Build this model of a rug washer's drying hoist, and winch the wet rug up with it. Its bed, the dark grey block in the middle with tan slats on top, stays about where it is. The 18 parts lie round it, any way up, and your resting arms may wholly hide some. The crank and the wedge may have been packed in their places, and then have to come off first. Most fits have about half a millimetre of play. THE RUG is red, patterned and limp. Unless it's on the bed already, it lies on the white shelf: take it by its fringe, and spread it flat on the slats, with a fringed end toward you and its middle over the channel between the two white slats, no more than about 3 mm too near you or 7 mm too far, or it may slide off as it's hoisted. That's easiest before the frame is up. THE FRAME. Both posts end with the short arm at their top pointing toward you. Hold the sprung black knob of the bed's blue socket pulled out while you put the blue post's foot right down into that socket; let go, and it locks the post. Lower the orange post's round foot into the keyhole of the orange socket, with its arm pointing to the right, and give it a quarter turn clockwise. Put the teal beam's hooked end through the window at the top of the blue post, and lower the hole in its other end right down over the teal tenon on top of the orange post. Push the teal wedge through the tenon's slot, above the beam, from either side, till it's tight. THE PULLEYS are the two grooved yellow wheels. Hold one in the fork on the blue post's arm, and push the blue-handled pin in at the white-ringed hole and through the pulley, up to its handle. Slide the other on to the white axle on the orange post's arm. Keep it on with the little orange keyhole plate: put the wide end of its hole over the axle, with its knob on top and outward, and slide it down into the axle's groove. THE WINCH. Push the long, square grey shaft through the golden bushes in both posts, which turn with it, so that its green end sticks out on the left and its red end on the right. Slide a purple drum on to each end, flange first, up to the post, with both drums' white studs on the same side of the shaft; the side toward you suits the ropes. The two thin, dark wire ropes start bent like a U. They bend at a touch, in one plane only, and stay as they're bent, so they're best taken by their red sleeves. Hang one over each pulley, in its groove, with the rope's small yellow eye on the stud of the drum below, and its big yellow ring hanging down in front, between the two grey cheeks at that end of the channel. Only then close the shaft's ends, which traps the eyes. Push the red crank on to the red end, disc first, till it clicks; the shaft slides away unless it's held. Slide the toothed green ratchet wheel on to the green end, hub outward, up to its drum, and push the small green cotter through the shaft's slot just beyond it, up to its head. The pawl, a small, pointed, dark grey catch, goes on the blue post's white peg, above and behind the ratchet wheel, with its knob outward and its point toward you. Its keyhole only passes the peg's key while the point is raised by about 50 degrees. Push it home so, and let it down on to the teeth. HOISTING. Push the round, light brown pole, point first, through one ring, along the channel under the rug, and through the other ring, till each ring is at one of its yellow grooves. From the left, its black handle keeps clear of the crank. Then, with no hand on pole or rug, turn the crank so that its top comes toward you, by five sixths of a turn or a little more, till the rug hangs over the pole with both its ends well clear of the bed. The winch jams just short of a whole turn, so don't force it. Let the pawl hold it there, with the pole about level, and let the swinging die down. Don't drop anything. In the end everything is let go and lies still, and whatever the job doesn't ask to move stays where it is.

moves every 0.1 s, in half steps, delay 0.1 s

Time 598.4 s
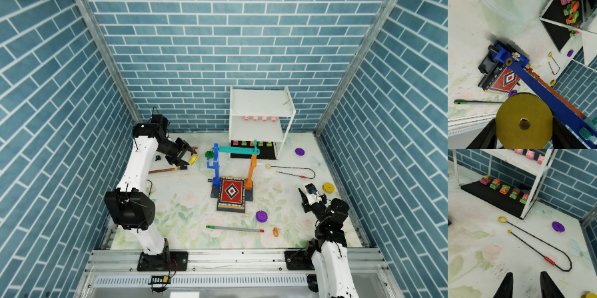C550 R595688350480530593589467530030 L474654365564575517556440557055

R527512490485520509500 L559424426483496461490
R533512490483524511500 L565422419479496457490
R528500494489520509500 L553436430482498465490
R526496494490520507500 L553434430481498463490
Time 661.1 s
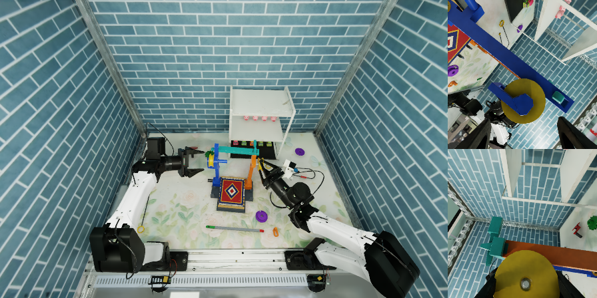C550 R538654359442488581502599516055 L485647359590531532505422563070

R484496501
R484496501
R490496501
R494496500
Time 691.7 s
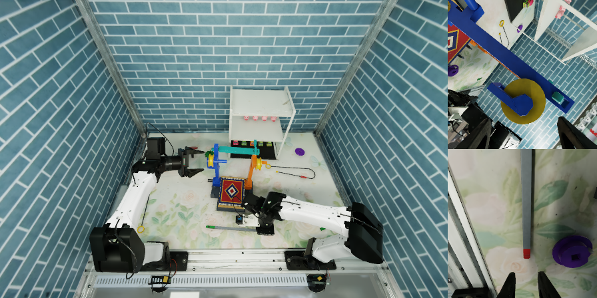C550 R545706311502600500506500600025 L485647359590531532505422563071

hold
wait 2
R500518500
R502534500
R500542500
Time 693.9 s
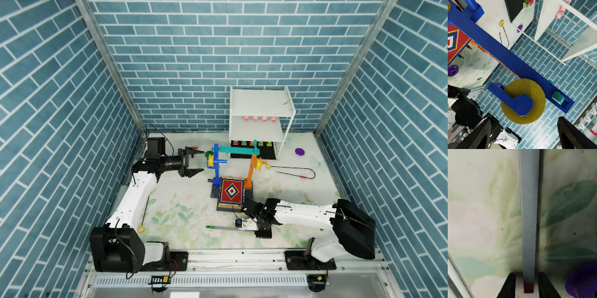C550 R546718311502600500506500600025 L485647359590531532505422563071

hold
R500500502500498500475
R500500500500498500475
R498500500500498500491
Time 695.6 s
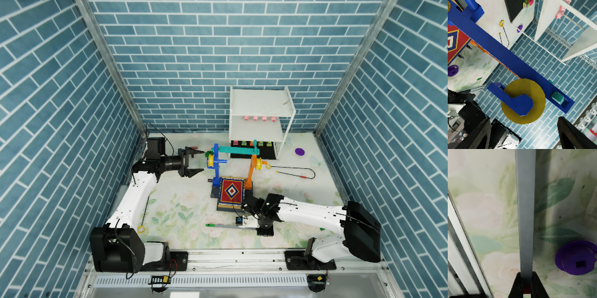C550 R546709311503600500505500600010 L485647359590531532505422563071

R494488502
R494488502
R492488505
R492490505
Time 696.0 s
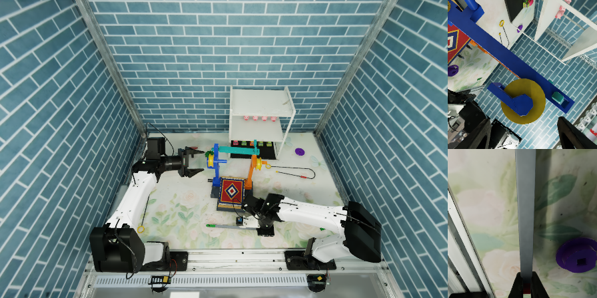C550 R546709311504600500505500600010 L485647359590531532505422563071

R494494502
hold
hold
hold
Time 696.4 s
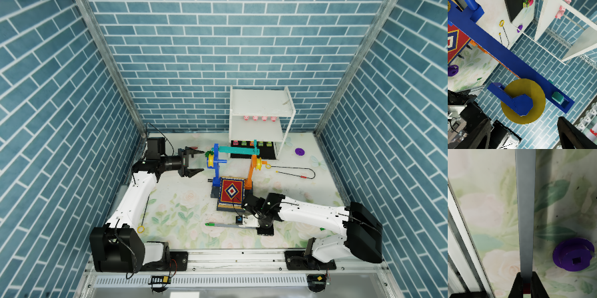C550 R546708311502600500505499600010 L485647359590531532505422563071

L481516481488496503500
L464534464478492505500
L457538457474490508500
L454548445470490508500
L454554437467490510500
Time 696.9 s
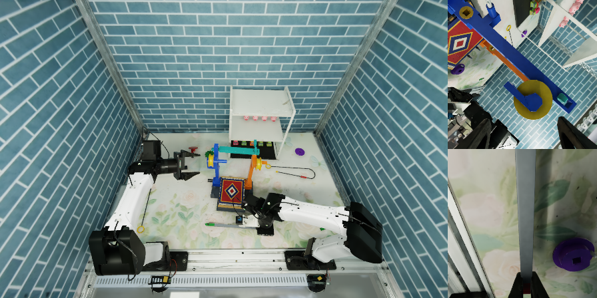C550 R546708311502600500505499600010 L480650357588535533503428569071

L456556441469492510500
R481482511506498500491 L458556439467492510500
R462462525514498499491 L458558435465492510500
R450452531520500499491 L458556435466492508500
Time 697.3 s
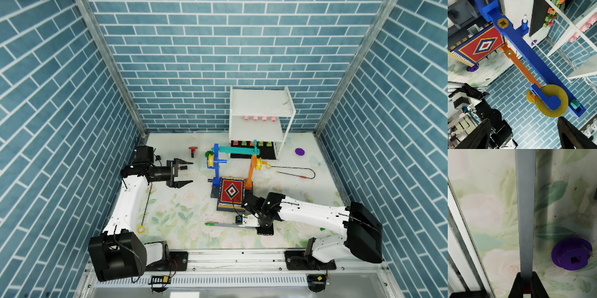C550 R544706312502600502505498600010 L473656351584543533501438578071

R448454534522500495491 L457556433464492508460
R456460531521502491491 L459556431465492510460
R464464532521504489491 L463552432465494510474
R460460535523504488491 L465554430467496510494
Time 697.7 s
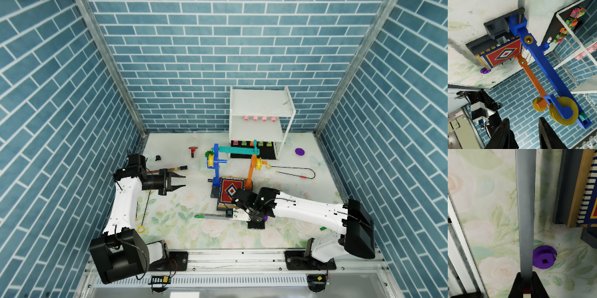C550 R533696317499599513504487599010 L465664345580551532498449586030

R462460535523504488491 L469552430466496508500
R462462535523502488491 L473550432468498508500
R478480526517502491491 L484536445474500506500
R486486523515502489491 L497528452482504505500
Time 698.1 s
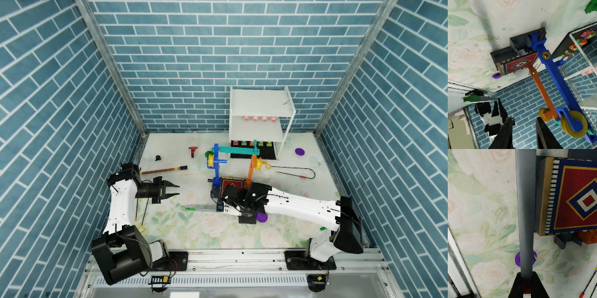C550 R525688322499597524504476597010 L459671339576559529496459591026

R487490519513502489491 L503524458488508505500
R481488519513502491491 L505524460490508505500
R479490519514502493491 L506518464492506505500
R485494517512502493491 L506516468492504503500
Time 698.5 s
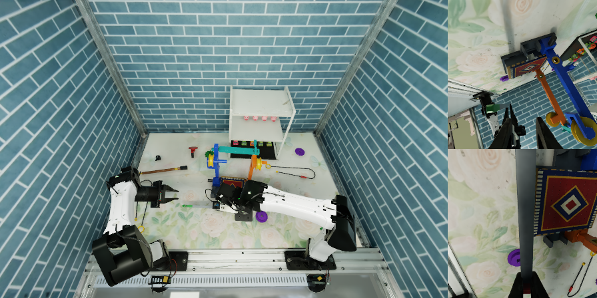C550 R522684324501596529503471596010 L458674335574562526500461592026

R489496515510502493491 L506514470492504503500
R489498513510502493491 L506514472492504501500
R487498513510502493491 L504512474492504501500
R485500513510502495491 L504512474492504503500
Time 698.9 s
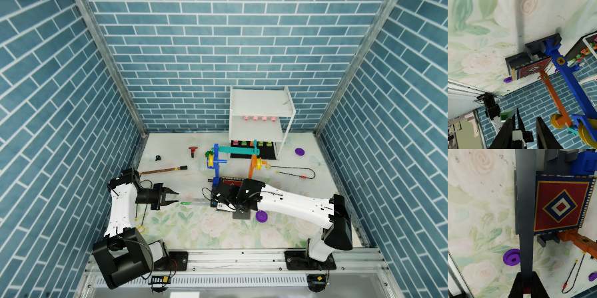C550 R521681326502595532503468595010 L459676333574563525502461592026

R489502513508502495491 L504510474492502503500
R493506511506502496491 L504510476492502501500
R495508508506502496491 L505508478492502499500
R495510508506502496491 L505506482492502499500
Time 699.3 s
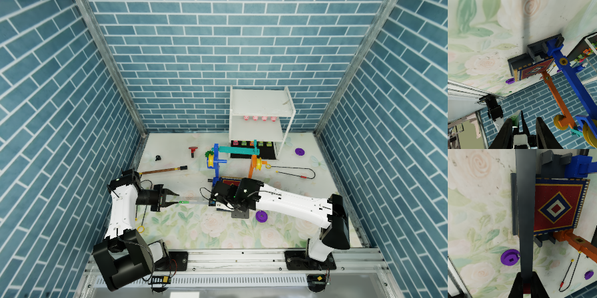C550 R520680327503594534503466594010 L459677332573564525504460592026

R495510508504502496491 L505506482490500499500
R494512506 L505506482490500499500
R494510504 L505506482492500499500
R496506502 L503502486494500498500
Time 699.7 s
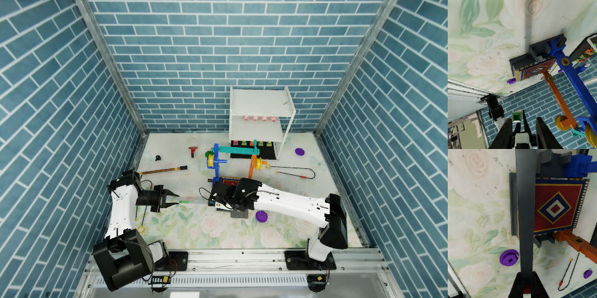C550 R519681327505594535503465594010 L459677331573564523504461592026

L501500492
hold
hold
hold
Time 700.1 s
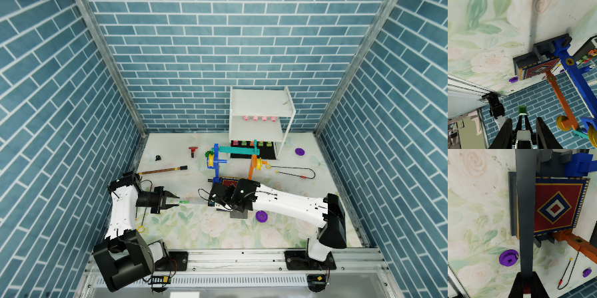C550 R519681327506593535503464593010 L459677330573564522504464593026

hold
L512510503
L520518507
L525522508500498498500
L523520514
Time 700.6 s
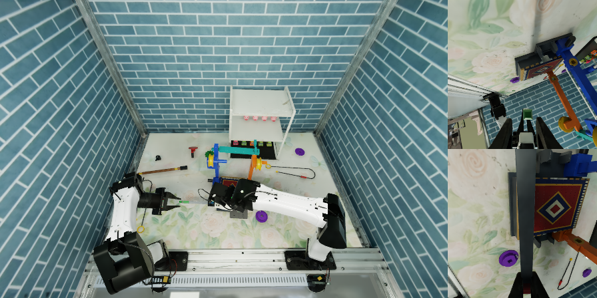C550 R519681328505593536503464593010 L461679329574564521505464593026

L517516519
L515512519
L513508519
L515508519
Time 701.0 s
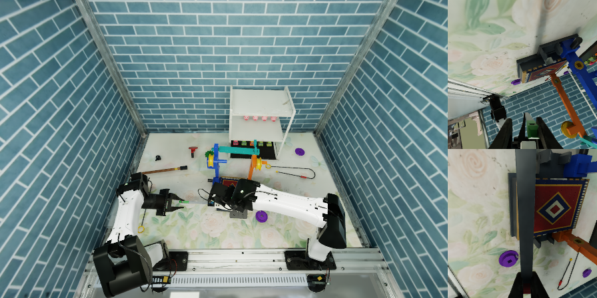C550 R519681328505593536503464593010 L464682329573565520505465594026

L515508519
L515508517
L509502515
L505498516
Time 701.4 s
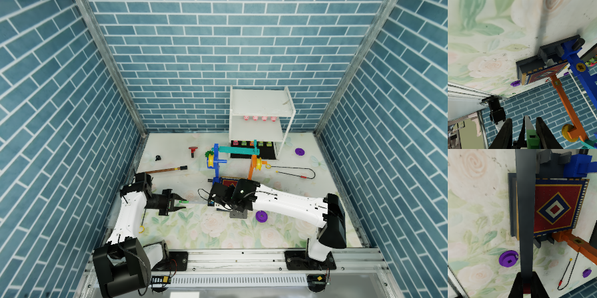C550 R519681328505593536503464593010 L466684330573565520505465594026

L505496514
L505496512
L505496510
L505496508
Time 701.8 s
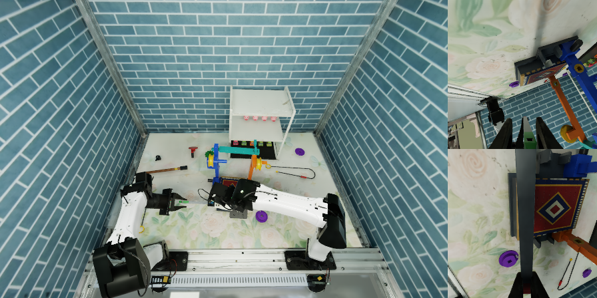C550 R519681328505593536503464593010 L466684331573565521504465593026

L504498506
L504498502
hold
hold
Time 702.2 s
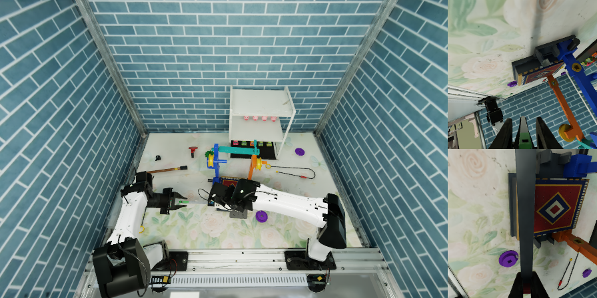C550 R519681328505593536503464593010 L466684332573564522503464593026

hold
L500500500500500500474
L500500500500500500474
L500500500500500500491
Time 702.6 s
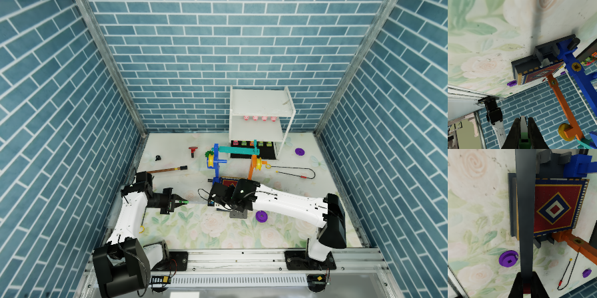C550 R519681328505593536503464593010 L466684332574564522503464593010

L500500500500500500491
L500500500500500500491
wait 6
R500500500500500500515
R500500500500500500515
R500500500500500500512
hold
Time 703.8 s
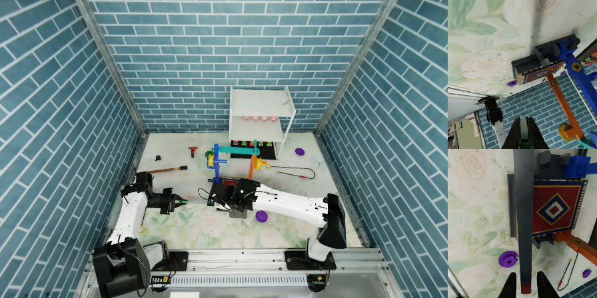C550 R519681328504593536503464593023 L466684332574564522503464593010

R504502500
R504502500
R503484492
R503464486
R507450478
R516448473
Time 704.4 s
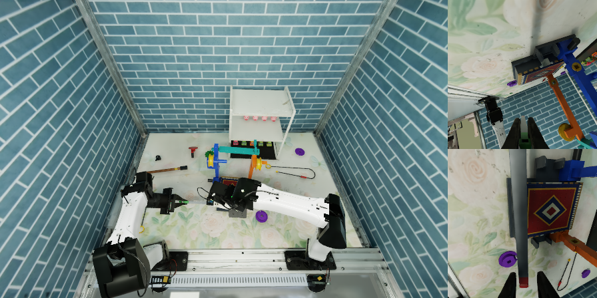C550 R517677327502593537504463593024 L466684332574564522503464593010

R550466471497500492500
R570476471497502492500
R578482475500502494500
R575484477
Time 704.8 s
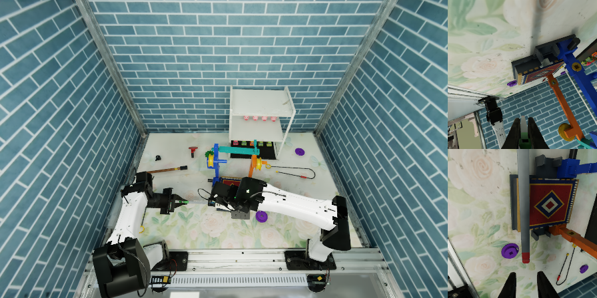C550 R521672324503593536504464593024 L466684332574564522503464593010

R563490482
R553496484500500494500
R545500487500500494500
R539500489500500494500
